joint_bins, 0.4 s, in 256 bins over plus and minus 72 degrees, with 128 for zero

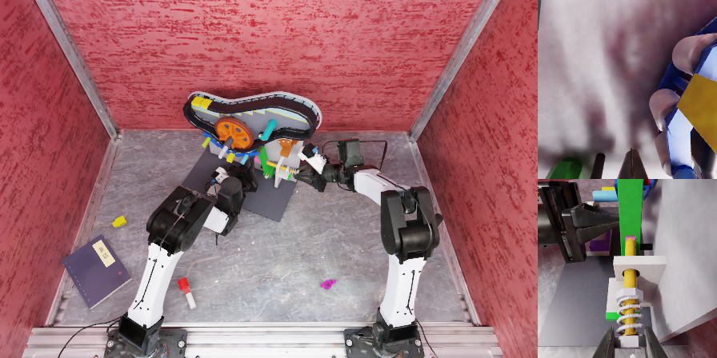R joints 9 119 80 -7 -49 -39, 479 -106 112, 33 80 -49, 92 -38 0, 22. L joints -28 136 66 69 -13 -111, 532 51 102, 96 -30 0, 11 33 94, 0. Camera -132 21 962, 57 -3 -82, -1 -100 3

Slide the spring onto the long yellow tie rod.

129 129 129 128 129 129 0 128 128 128 128 128 128 0
